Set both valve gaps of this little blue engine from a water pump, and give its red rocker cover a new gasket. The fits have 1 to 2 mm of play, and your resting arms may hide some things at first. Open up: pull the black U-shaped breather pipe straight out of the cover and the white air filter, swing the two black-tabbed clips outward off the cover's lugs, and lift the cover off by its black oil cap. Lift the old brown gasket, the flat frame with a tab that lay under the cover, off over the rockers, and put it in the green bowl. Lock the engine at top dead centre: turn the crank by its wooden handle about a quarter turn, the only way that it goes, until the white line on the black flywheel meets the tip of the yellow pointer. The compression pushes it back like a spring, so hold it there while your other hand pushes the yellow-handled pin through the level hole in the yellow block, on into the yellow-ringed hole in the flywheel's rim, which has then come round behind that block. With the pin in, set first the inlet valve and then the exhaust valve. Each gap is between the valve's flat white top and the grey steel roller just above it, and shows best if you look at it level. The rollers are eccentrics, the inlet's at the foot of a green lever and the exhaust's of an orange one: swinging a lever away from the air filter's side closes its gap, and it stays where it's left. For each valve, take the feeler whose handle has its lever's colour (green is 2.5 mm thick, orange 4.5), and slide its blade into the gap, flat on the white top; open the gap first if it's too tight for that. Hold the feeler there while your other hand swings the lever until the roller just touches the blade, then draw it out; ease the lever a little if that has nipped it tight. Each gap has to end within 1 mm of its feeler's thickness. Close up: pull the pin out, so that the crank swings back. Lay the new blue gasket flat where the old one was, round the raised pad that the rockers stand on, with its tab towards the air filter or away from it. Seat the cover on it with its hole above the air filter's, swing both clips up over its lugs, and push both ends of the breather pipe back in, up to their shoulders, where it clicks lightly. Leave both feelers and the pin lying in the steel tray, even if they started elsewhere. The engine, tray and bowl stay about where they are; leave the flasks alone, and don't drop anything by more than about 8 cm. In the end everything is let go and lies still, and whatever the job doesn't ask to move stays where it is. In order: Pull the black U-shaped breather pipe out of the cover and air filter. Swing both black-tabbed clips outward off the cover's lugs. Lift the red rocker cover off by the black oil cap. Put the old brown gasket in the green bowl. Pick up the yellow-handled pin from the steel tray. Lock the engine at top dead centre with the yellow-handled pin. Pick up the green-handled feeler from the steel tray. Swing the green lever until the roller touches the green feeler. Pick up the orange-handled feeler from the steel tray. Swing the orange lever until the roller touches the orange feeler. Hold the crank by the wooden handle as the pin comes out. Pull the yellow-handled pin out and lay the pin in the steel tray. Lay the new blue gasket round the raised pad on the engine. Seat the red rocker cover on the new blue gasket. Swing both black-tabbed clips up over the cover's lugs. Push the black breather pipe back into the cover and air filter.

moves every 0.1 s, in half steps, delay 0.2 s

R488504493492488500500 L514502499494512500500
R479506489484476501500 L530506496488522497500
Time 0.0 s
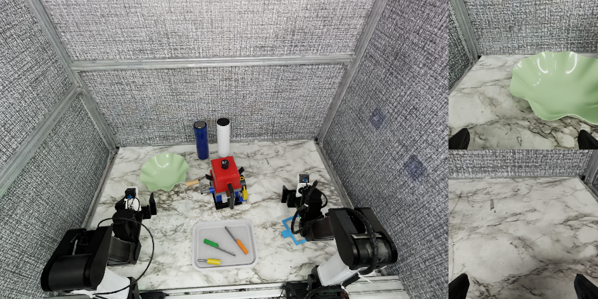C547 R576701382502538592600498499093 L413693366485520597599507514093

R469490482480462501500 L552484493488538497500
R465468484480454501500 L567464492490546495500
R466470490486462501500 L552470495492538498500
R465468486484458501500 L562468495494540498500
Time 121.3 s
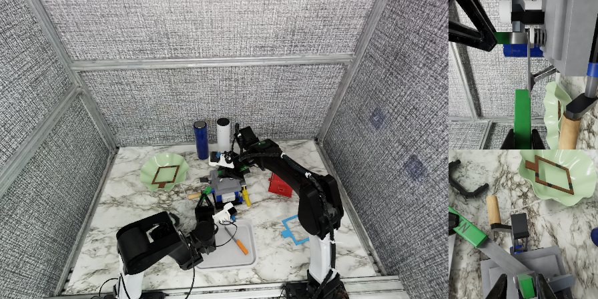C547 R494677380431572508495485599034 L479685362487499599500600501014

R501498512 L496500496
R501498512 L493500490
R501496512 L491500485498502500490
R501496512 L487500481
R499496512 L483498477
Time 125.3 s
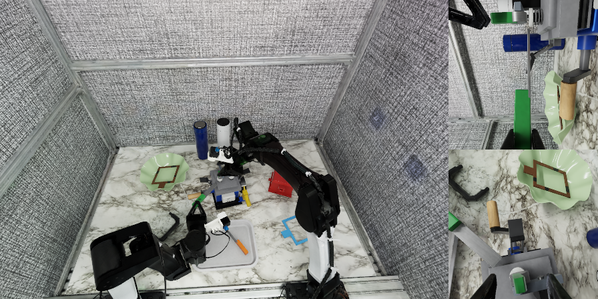C547 R493668382431572509495483598044 L473682351492503600499600497014

R566478506495526514500 L501538482473526484490
R580468498497530516500 L503532480473526482490
R585458491501530518500 L503536482473524484490
R555458491503520516500 L499534486476518491490
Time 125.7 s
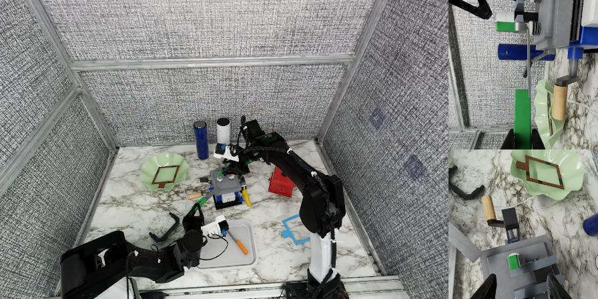C547 R502670384431572513506488599044 L475683349504512599508599488014

R553468491501520516500 L499532486478518491490
R559478491499522516500 L499532484477518489490
R575488484495526516500 L499528482475520487490
R559476489499520514500 L499522484481516489490
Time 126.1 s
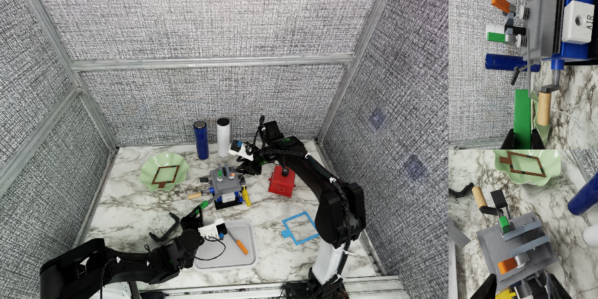C547 R513669383431569521519490598044 L476686347515521597513596477014

R556470493503522514500 L499524482478516491490
R561474489503522514500 L499530480476518491490
R575484482499526516500 L497528480475520489490
R557480489501520514500 L497524484480516491490
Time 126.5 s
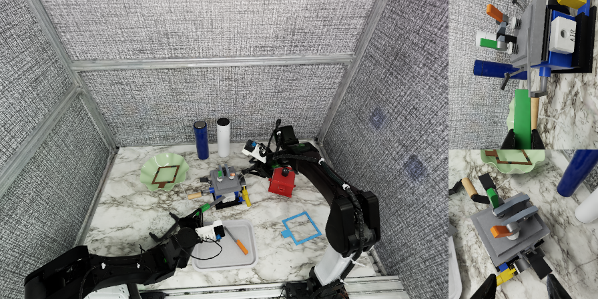C547 R525669383432567529533493594044 L477687345524528593518593467014

R557480491503520514500 L501522482478518491490
R559482491503522514500 L505522480477520489490
R573488484501524516500 L505516478477522487490
R555482489503520512500 L505512482483516489490
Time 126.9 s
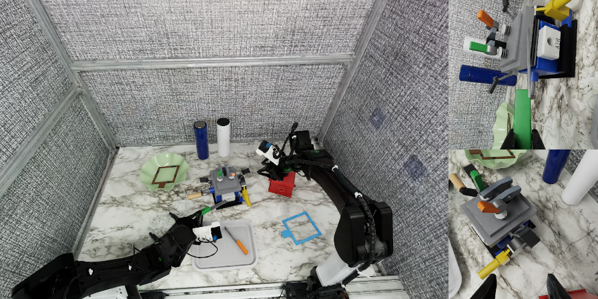C547 R536670382434565537545496589044 L477689344533535588521588457014

R555480491505520512500 L505514480481518489490
R557484489505520514500 L505514480479520489490
R573488486503524514500 L503510480477522487490
R587492491503530512500 L507508476475524485490
